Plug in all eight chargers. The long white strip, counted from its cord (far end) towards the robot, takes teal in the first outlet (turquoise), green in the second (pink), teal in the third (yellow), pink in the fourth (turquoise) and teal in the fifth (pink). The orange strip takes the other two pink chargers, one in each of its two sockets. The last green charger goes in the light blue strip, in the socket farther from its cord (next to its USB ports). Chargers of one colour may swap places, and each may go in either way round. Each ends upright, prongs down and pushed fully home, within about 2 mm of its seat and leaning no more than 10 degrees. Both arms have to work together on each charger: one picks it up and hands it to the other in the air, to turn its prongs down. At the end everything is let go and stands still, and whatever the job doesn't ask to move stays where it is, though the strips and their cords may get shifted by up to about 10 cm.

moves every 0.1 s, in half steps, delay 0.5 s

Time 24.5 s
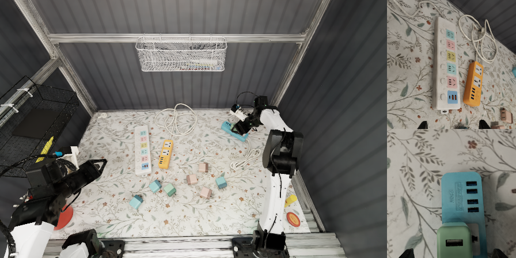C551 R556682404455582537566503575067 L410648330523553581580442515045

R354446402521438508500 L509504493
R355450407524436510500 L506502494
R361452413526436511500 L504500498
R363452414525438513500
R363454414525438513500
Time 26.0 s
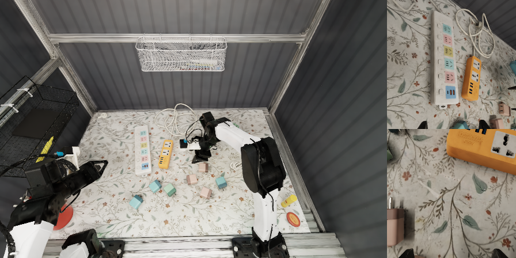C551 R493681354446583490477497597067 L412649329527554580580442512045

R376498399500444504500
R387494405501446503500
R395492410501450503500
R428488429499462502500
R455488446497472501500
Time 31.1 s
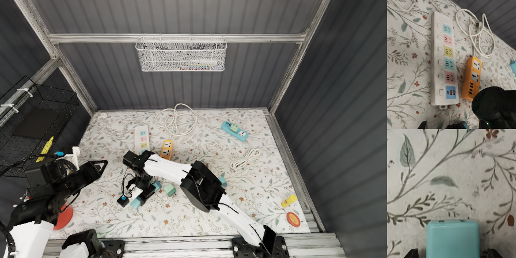C551 R436695309465584458416492554060 L412649329527554580580442513045

R500498500500500500487
R500498500500500500487
R500498500500500500487
R501484503
R501470503
R503442511496504507490
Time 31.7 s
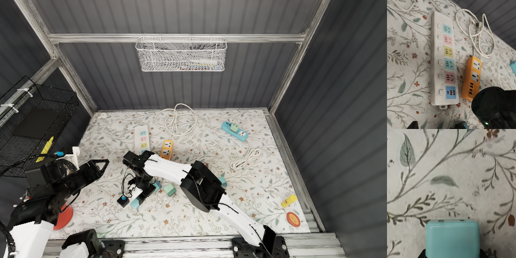C551 R436696309465584458416492554040 L412649329527554580580442513061

R501418522491508515490
R501398538485516529490 L508502498502498497500
R501376554479524543490 L517504494501496494500
R500360567476530556490 L538510487502492485500
R492354572476530565490 L553524480501488479500
R484358570475530569490 L570536472499480469500
R482364566474528571490 L575538472498472464500
R483370560476526567490 L564536478498466464500
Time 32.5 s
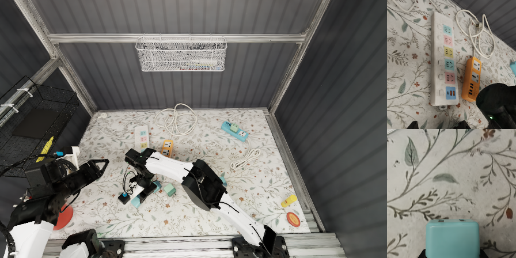C551 R438693311463582456418494557040 L412648329527554580580441513061

R482366559480524565490 L543532486497458466500
R481374547489518558490 L512522500500456472500
R480380537494512550490 L496516507501458479500
R482396522500504539490 L479512511501464487500
R486410512505500531490 L481512509500474493500
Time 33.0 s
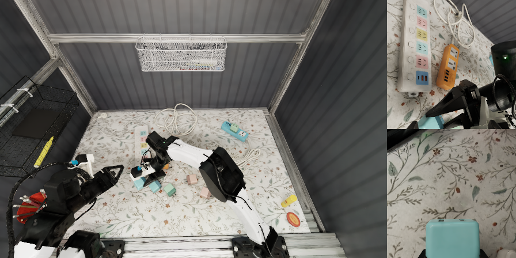C551 R442679325433560456438487577040 L430650322537547580572431508061

R492422505506498525490 L482520508498482499500
R496428502507496520490 L486524504497490501500
R498430503508496518490 L489526503496494502500
R498432503510496518490 L491528499495496504500
R497438505510498515490 L494522499495498504500
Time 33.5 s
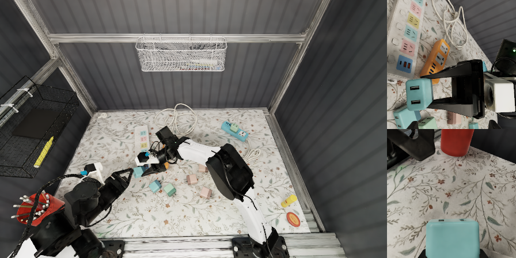C551 R441671332417540461451485586040 L437651320532542585559421517061

R497454505507498511490 L496512500
R498478503503500506490 L498506499
R498498503 L498506499
R498506503 L498504499
R499508502 L498504499
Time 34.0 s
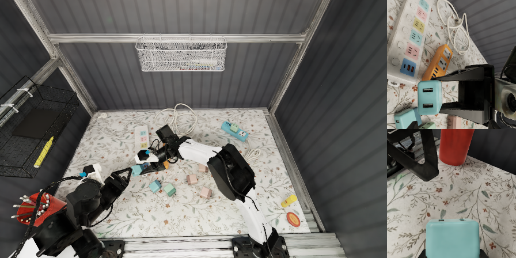C551 R440666332416536460452481586040 L436653321528542587557420520061

R499508502
R500508500
R500508500
R499508502
R500508500
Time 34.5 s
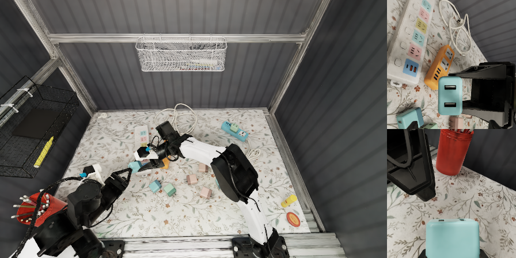C551 R440661333414533461452477585040 L436654321527542587557421520061

R500508500
R500508500
R500508500
R500508500
R500508500 L505506508
R500508500 L505512515
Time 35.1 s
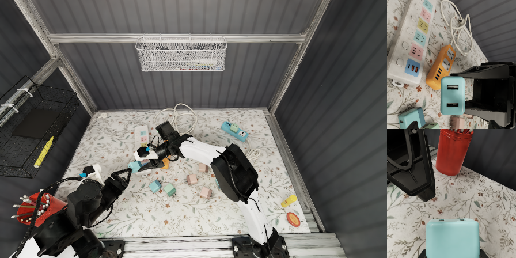C551 R440661333414533461452477585040 L435654321527543586558421521061

R500508500 L507514523
R500508500 L513510526
R500506500 L516500528506502497500
R500506500 L518496529508504495500
R500506500 L517494531510502494500
R500506500 L516494532510502494500
R501506498 L516494528509504496500
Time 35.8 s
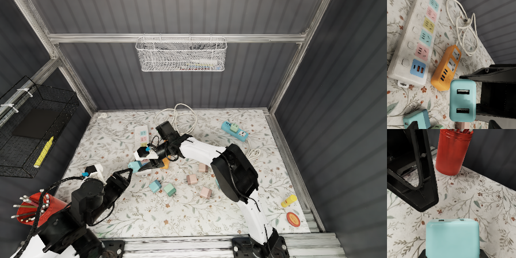C551 R440661333414533461453477585040 L435657323525546585559423524061

R501506498 L514490527509502496500
R501504498 L512486519509502496500
R500504500 L509484512509502496500
L508484507508502495500
L504486505508502495500
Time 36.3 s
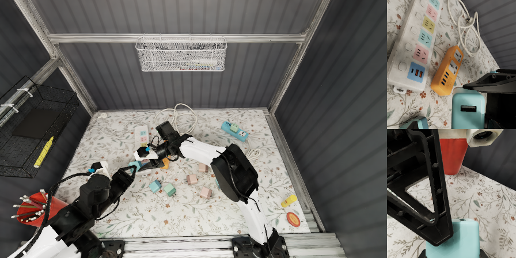C551 R440661333414533461453477585040 L437661328525546585559423525061

L505488503506502497500
L504488505506502497500
L503490502
L503492502
hold
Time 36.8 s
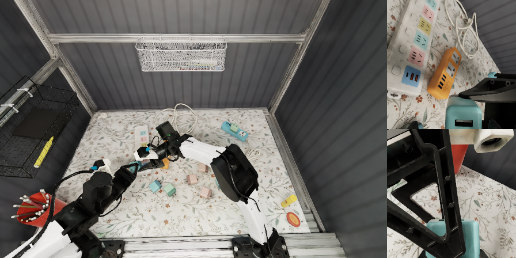C551 R440661333414533461453477585040 L438661330526545585559422524061

hold
hold
hold
hold
L498502499500500500460
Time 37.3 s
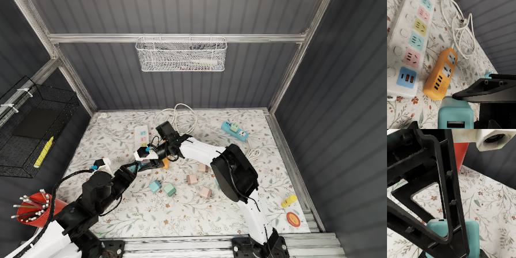C551 R440661333414533461453477585040 L438660331527543586558421521061

L498502499500500500460
L498502499500500500466
L500500500500500500484
L500500500500500500485
L500500500500500500485
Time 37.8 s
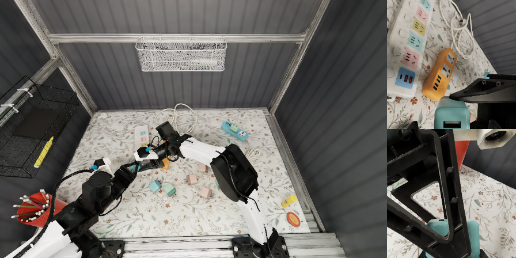C551 R440662333414533461453477585040 L438659331527543586558421521052

R500498500502498501521
R500498500500498500521
R500498500500500500515
hold
hold
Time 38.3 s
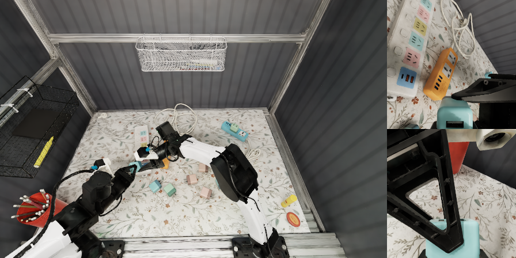C551 R440662333414533461453477585040 L438660331527543586558421521025

hold
R513494505 L500502507497500505490
R528490512 L501504517493502512490
R566492523500506493500 L502506536486506524490
R598492527499512486500 L507504555477510535490
